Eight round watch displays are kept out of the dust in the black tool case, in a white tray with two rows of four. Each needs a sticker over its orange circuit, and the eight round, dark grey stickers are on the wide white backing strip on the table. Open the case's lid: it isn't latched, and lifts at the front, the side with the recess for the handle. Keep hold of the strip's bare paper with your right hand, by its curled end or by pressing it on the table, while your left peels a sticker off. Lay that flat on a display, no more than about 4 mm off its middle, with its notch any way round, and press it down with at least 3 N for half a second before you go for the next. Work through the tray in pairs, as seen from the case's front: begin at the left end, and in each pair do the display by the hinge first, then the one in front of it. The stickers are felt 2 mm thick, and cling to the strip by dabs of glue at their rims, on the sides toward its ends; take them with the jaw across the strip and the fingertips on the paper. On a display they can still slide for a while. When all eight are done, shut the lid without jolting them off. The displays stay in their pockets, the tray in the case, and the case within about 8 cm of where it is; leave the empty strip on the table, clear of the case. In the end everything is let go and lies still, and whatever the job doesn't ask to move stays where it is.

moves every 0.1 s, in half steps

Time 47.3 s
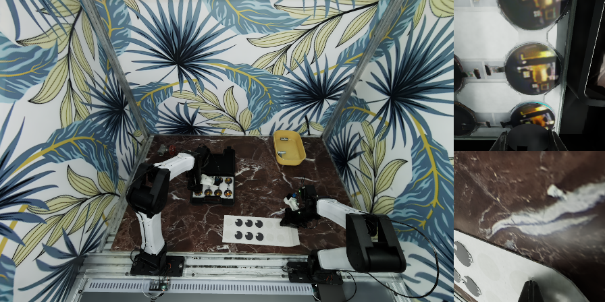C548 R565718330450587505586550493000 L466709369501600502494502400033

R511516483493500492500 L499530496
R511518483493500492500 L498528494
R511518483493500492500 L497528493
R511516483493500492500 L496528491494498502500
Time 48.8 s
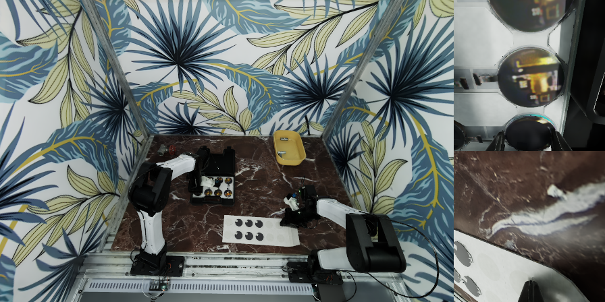C548 R565718330450587505586550493000 L466713369501600501495501400043

R511518483493500492500 L499500498501500502511
R511518483493500492500
R511516483493500492500
R511516483493500492500
R511516483493500492500 L500486500
R511518483493500492500 L499476498
R511516483493500492500 L498470501504500500500
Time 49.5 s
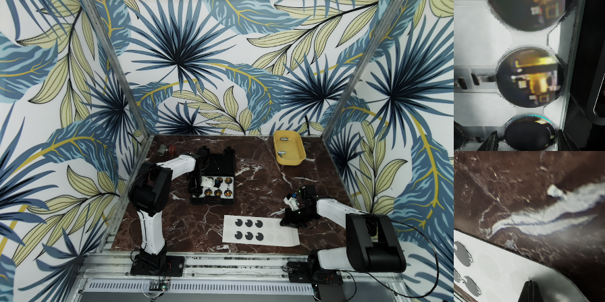C548 R565718330450587505586550493000 L466713368500600501496501400049

R511518483493500492500 L499464503508500499500
R511518483493500492500 L501462519514500499500
R511518483493500492500 L502464533518502497500
R511516483493500492500 L503476540518502497500
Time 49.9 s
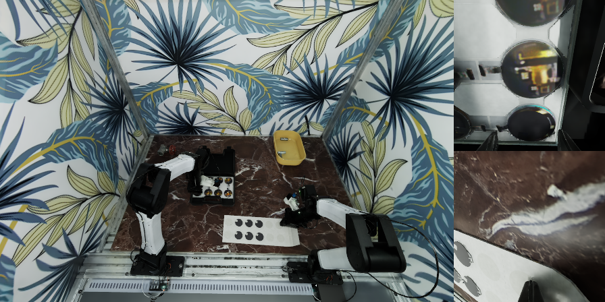C548 R565718330450587505586550493000 L466711369500600504496504400049

R509516484493500492500 L506484547518502497500
R509518484493500492500 L505490541516502498500
R511516483493500492500 L505496535514502497500
R511518483493502492500 L505500528510502498500
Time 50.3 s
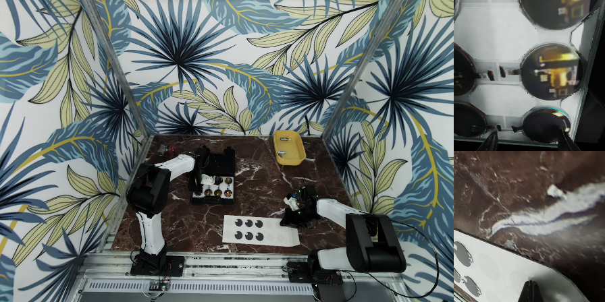C548 R565718330450587505586550493000 L466710372500600509496509400049

R511516483493502492500 L502506521508502499500
R511518483493500492500 L501512514
R511518483493500492500 L500518511
R511518483493500492500 L498526505
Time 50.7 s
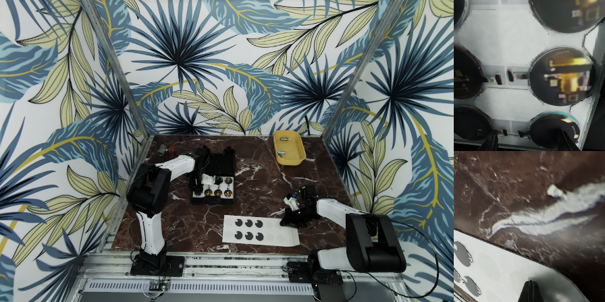C548 R565718330450587505586550493000 L466711373500599511496511401049

R511516483493500492500 L497534503
R511516483493500492500 L494530502
R511518483493500492500 L494528500
R511518483493500492500 L496530500
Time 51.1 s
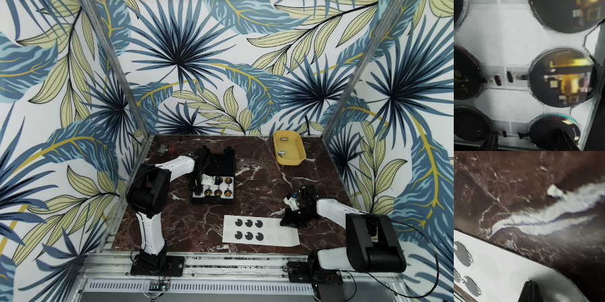C548 R565718330450587505586550493000 L466712373501599512496512401049

R511516483493500492500 L496530500
R511518483493500492500 L496530500
R511518483493500492500 L496530500
R511518483493500492500 L496530500
R511516483493500492500 L496530500
R511518483493500492500 L496530500
R511518483493500492500 L496530500
R511518483493500492500 L496530500
R509516484493500492500 L494530500
R511518483493500492500 L494530500
R511518483493500492500 L496530500
R511516483493500492500 L496530500
R511518483493500492500 L496530500
R511518483493500492500 L496530500
R511518483493500492500 L497510503
R511518483493500492500 L498492507
R511518483493500492500 L498466507
R511518483493500492500 L499442509497504499500
R511516483493500492500 L520410490497506497500
R511516483493500492500 L541386469495510493500
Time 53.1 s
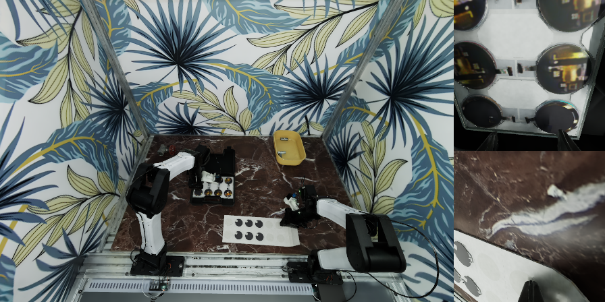C548 R565718330450586505586550493000 L468706374500599510495510401049

R509518484493500492500 L581408427494514490500
R509518484493500492500 L613434398492514486500
R511518483493500492500 L626468378488514485500
R511518483493502492500 L626490373486510486500
